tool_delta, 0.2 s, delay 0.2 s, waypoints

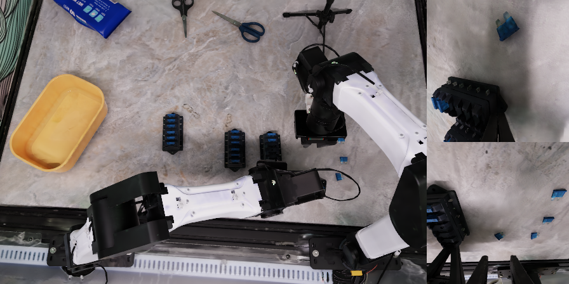R 204 756 240, 4 98 -18, 100 -5 -4, 23. L 116 818 184, 14 87 47, -4 48 -88, 0. Camera 845, -3 95 31, 100 3 0

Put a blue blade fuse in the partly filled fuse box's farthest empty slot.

R500554518500503495511 L502490461503510494500
